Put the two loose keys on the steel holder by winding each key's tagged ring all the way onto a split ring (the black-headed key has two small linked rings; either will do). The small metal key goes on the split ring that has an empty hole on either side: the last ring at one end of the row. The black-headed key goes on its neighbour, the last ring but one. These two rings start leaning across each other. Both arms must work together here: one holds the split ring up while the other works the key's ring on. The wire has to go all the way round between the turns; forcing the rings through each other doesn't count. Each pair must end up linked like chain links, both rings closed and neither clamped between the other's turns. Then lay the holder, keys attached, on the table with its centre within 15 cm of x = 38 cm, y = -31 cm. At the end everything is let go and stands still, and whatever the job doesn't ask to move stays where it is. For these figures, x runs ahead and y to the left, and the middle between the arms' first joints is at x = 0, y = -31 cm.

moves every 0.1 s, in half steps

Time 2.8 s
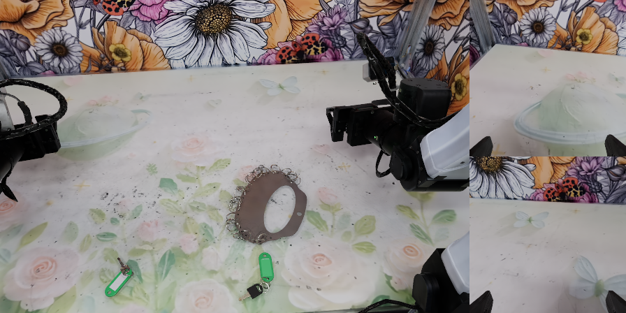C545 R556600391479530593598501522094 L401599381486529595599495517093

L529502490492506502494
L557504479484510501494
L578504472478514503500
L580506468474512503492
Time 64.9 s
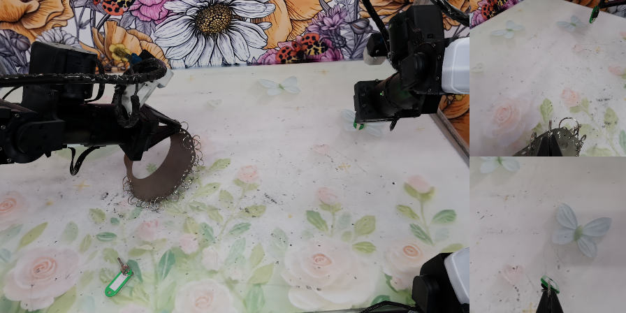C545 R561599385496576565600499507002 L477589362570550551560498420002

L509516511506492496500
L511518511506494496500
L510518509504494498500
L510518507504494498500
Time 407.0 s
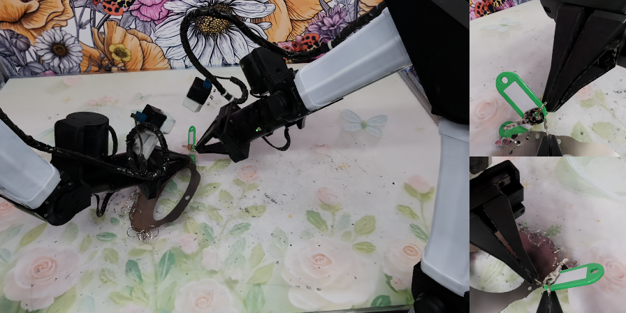C545 R480608369418557507512505599001 L478610364577536553557497418002

R496502492 L500496504
R496502494 L500496504
R496502494 L500498504
R496502494 L500498502
R496500494 L502498502
R496500494
R498500494
R502498496492502496500
R506494500487508489500
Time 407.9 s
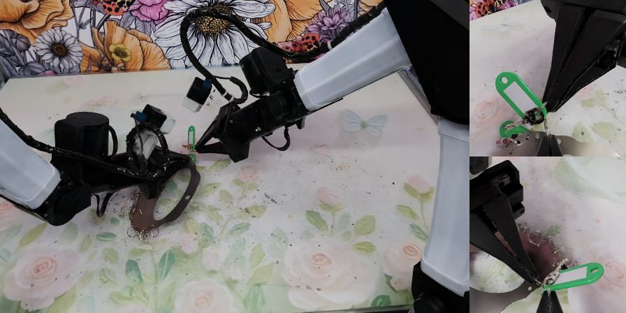C545 R480608369418558506512506599001 L478610364577536553558497418002

R510492503483512485500
R514490505481516481500
R520494507481520477500
R523494511481524473500
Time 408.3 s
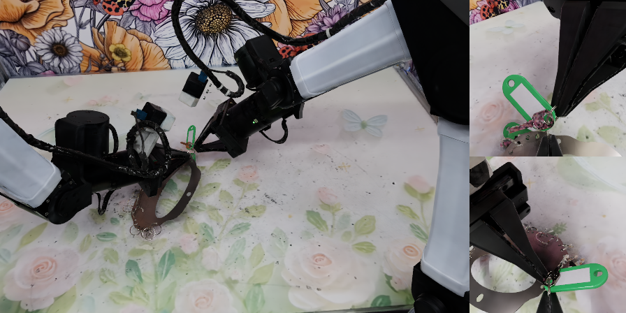C545 R479607367422562501513515598001 L478609366576534555559499419002

R529498514491524481500 L500502494
R535500518503524490500 L499510490496504500500
R533504516508522494500 L499514488494504500500
R535504516512520499500 L497514490494502502500
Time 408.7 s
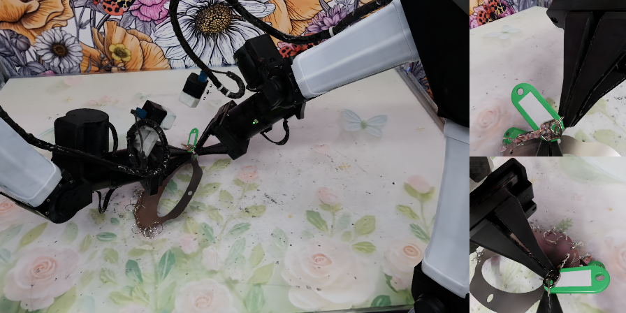C545 R480606365422562501516519597001 L479608365578533553557498418002

R533504516514520503500 L494514494
R531504518512520503500 L494514496
R529500526510520499500 L494510496
R522492537512520497500 L494510496
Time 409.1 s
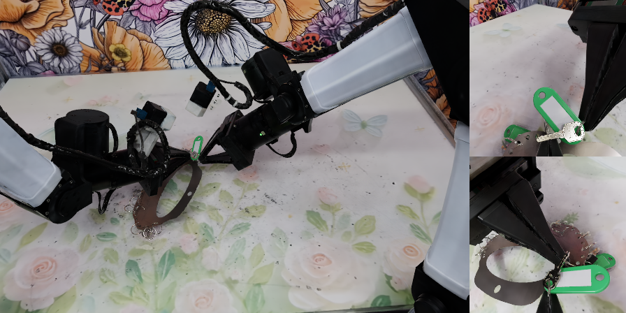C545 R482608362420560502517520597001 L478609365577534554558498418002

R520488539512518497500 L496508496
R520488539512518497500 L496508496
R520488539512518495500 L496508496
R518488537512518495500 L496508496
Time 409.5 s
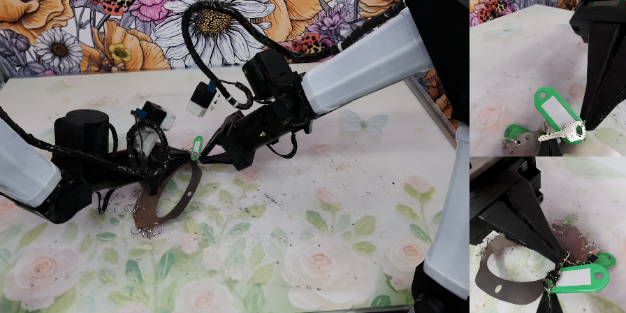C545 R482608362420560503518520596001 L478609365577533554558498418002

R516490535512516495500 L496508496
R512492533512512497500 L498510494
R506490528512508499500 L501514490494502502500
R499486520510504501500 L501516490494502502500
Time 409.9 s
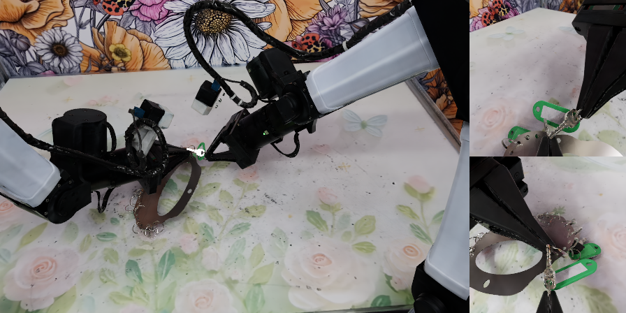C545 R485609365423563508524517595001 L478608366577532555558499419002

R495484514510500503500 L501516490494502502500
R493484510508500504500 L500514492494502502500
R492486508506498504500 L502512494494502502500
R494488506504498504500 L502512494
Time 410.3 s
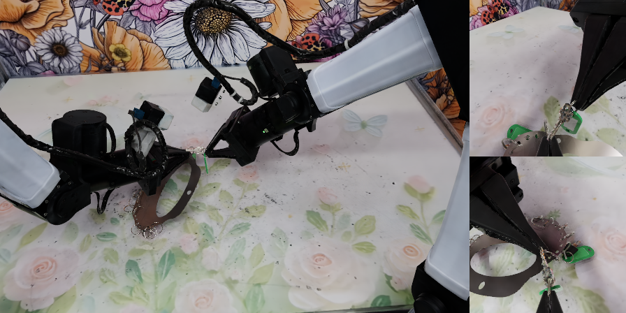C545 R485608366422562511525515596001 L477608366577533555558499419002

R494492504 L502510494
R496494502 L502510496
R496494502 L502508496
R496496500 L502506498
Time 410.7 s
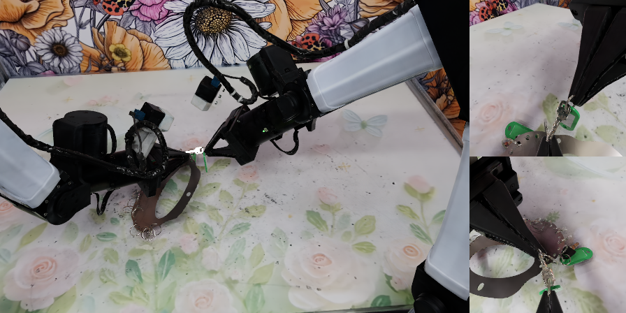C545 R484608366422562511525514596001 L477610365577534554558498419002

R496496500
hold
hold
hold
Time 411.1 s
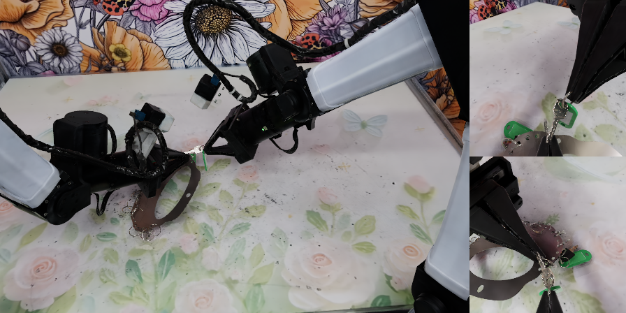C545 R484607366422561511525514596001 L477610365577535554558497419002

hold
hold
hold
L500496502
L500496502
L500496502
L502496502
L502496502
L500496502
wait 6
R508504494
R515506489
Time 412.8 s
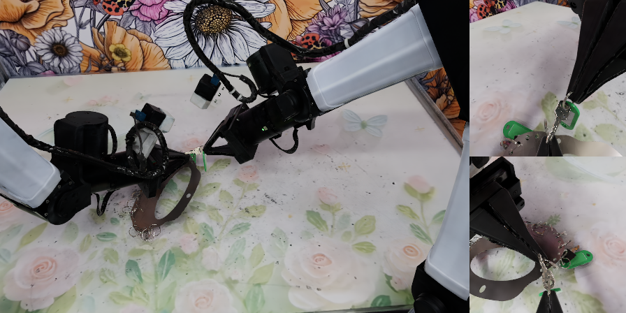C545 R484607366421561511524514596001 L477610365577535553558497418002

R521506485
R527506479
R511502485504506502500
R494500492506512504500
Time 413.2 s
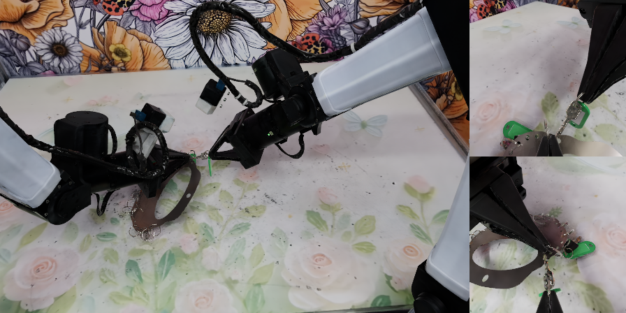C545 R486608364422561511525515596001 L477610365577535553558497418002

R480500499508518506500
R476500503510520507500
R482498507510518507500
R487496513508518504500
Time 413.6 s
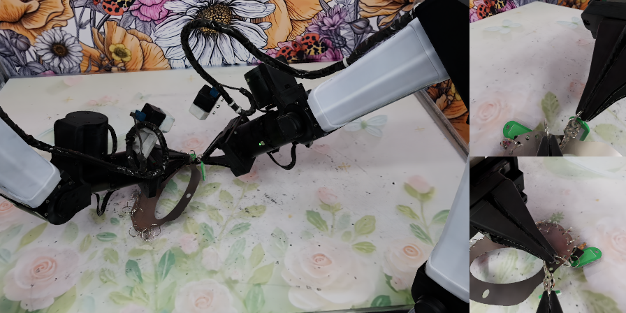C545 R482609363421559517530513595001 L477610365577535553558497418002

R489496515508520504500
R487500511508520504500
R490504505506516502500
R496504508504514502500
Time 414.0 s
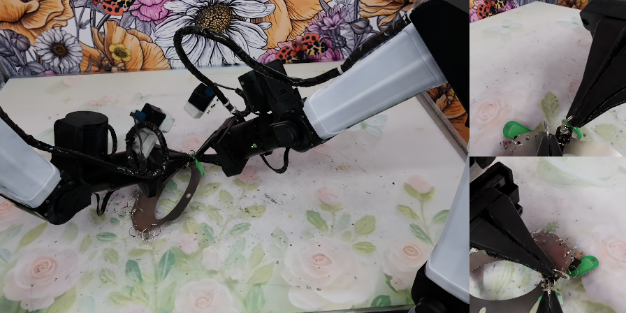C545 R480608364421557523535511593001 L477610365577535553558497418002

R499504512502510500500
R501508510502508500500
R499510510500506500500
R499508510500506500500
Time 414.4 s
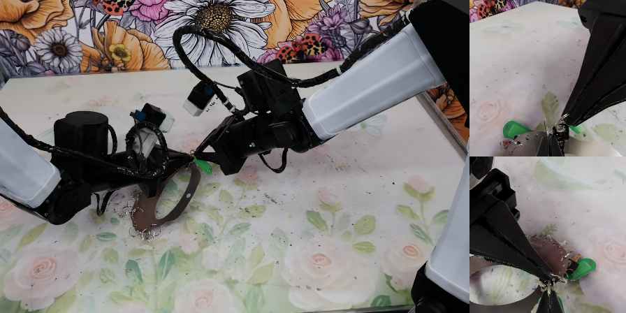C545 R479608365421556524536511593001 L477610365577535553558497418002

R500508508500506498500
R500504508502506500500
R500504508502506500500
R500504508
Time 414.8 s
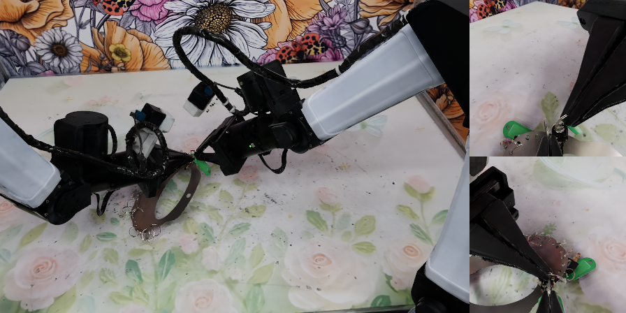C545 R479608365421556525537511592001 L477610365577535553558497418002

R500504508
R500506506
R500506502
R500506500
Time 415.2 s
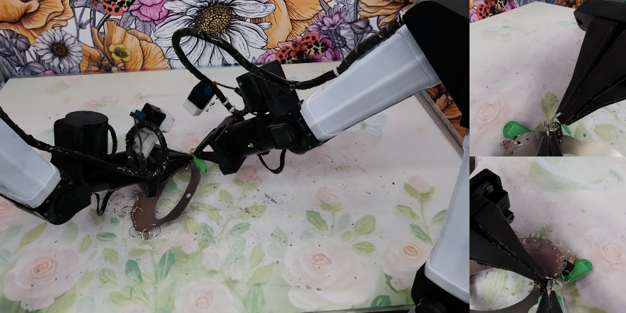C545 R479609366422556527539510592001 L477610365577535553558497418002

R502504498
R502504498
R502504496
R502504496
R502504496
R502504496
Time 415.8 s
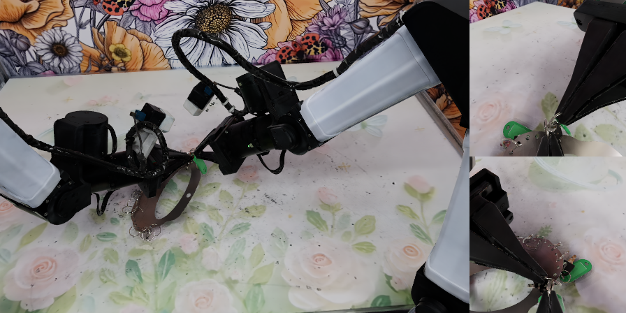C545 R479609366422556527539510592001 L477610365577535553558497418002

R502504498
hold
hold
hold
R506498498
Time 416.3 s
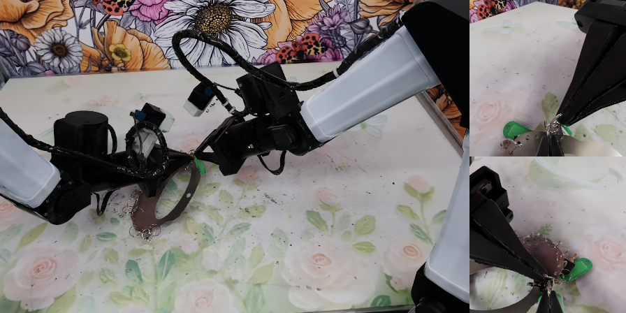C545 R479609366422556527539510591001 L478610365577535553558497418002

R510496497
R520492503
R526484507
R533476516
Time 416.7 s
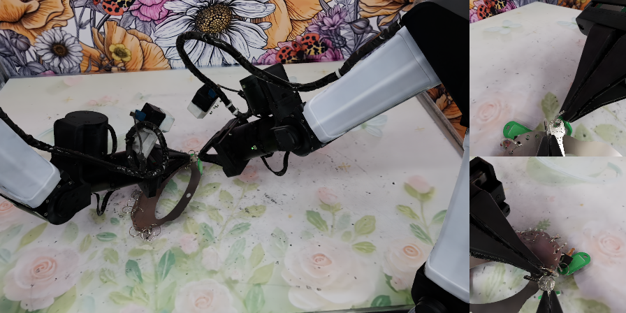C545 R482610367423557527540511591001 L477610365577535553558497418002

R537472520
R529472514
R522474509504494502500
R502478498504494502500
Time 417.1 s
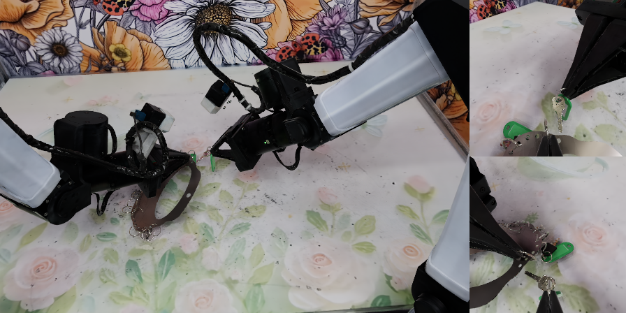C545 R487610369423558527541512590001 L478610365577535553558497418002

R490480493504494502500
R479482489504494504500
R473484486504496504500
R473486488504496504500
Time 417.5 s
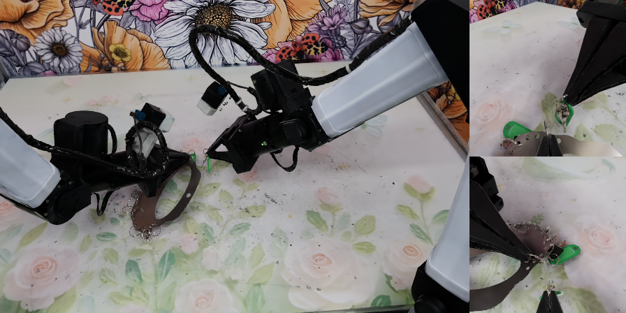C545 R485610368423558526539512591001 L477610365577535553558497418002

R476488493
R484490497
R484494497
R488494499
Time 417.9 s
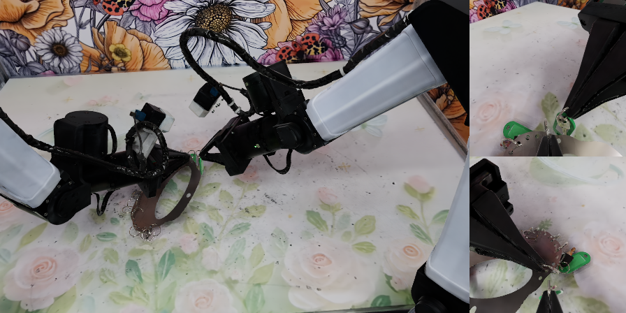C545 R481609366421557525538511592001 L478610365577535553558497418002

R488496499
R490496501
R490498503
R492498508
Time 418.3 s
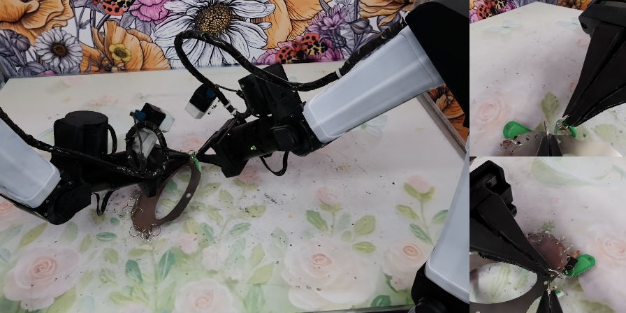C545 R480610365422557525538511592001 L478610365577535553558497418002

R494496508
R494492508
R494488508
R494488508
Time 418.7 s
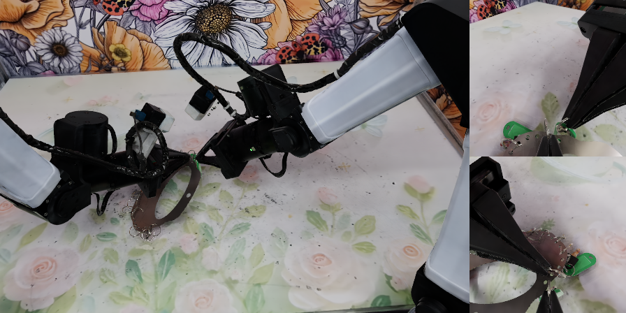C545 R480610365422557525538511592001 L478610365577535553558497418002

R494488508
R494488508
R496488508
R496492506
R498496504
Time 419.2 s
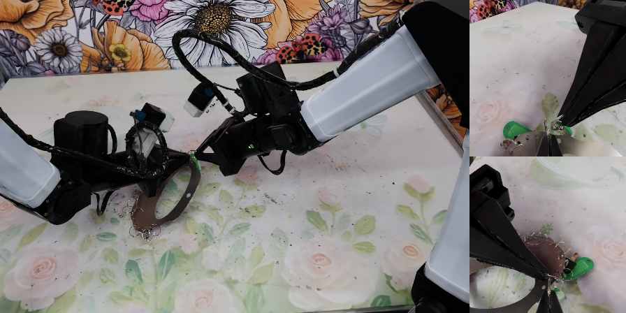C545 R479609366422556526538511592001 L478610365577535553558497418002

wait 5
L502500498
R498500502 L504500496500502500500
R498498502 L504500494500504498500
L504498494
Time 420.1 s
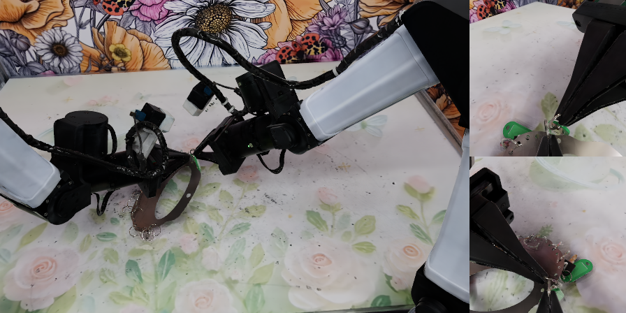C545 R479609366422556526538511592001 L478610365577535553558497418002

L504498494
L504498494
L502498494
L502498496
L504498494
L502498494
L502498496
L502500496
L502500496
L502500496
L502502494
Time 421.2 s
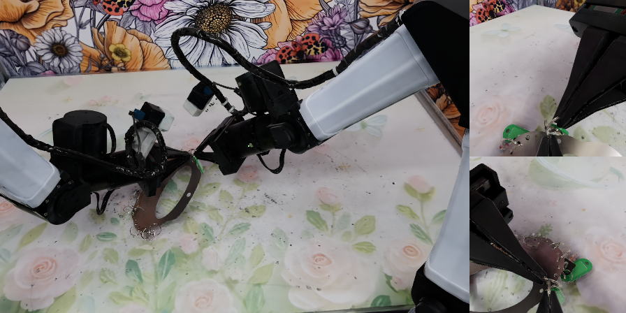C545 R479609366422557526539511592001 L478609365579533553556497417002

L500506496
L498510498
L498512500
L498512500
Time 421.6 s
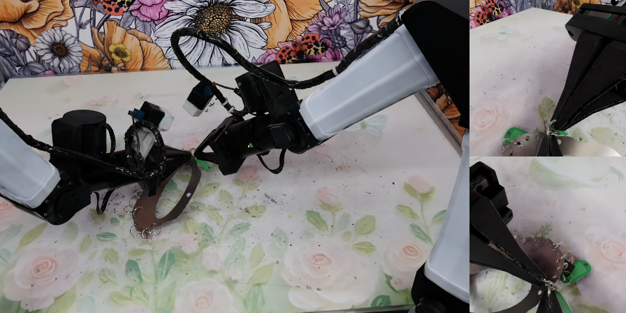C545 R479609366422557526539511592001 L478608364579532552556498417002

L498510500
L498510500
L498510500
R500500500 L498506500498500502500
R500502498 L500500500500500500500
R500500496
R502500494
R504498492
R507498488
R507494488
R509492488
R507488488
R507486488
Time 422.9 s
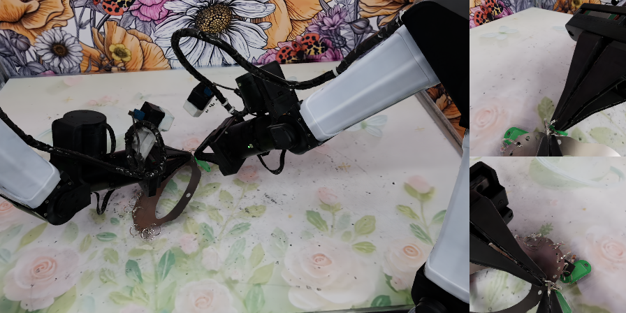C545 R479609366422557526539511592001 L478608364579532552556497417002

R507486488
R507486490
R507486490
R504488492
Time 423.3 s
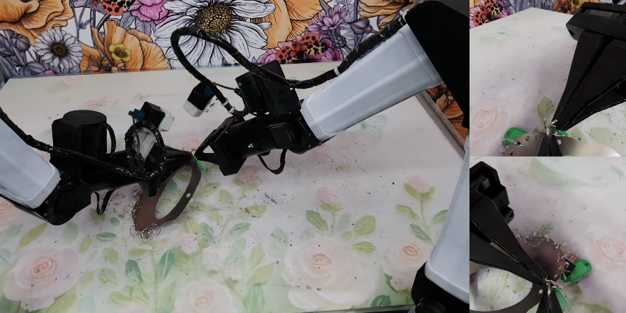C545 R480609366422557526539511591001 L478608364579532552555497417002

R504488492
R504492492
R502496494
R502504496
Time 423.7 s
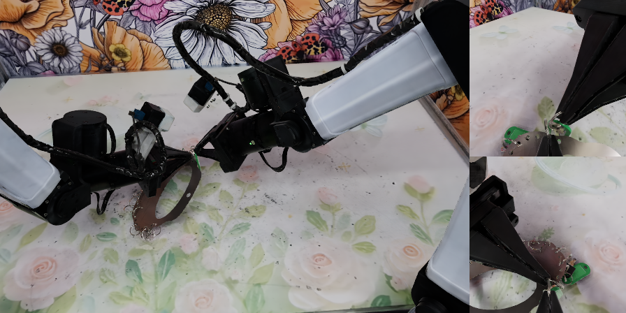C545 R480606365421555527539510592001 L478608364579532552556497417002

R504512494
R504514496494500498500
R504512496494500498500
R502508498
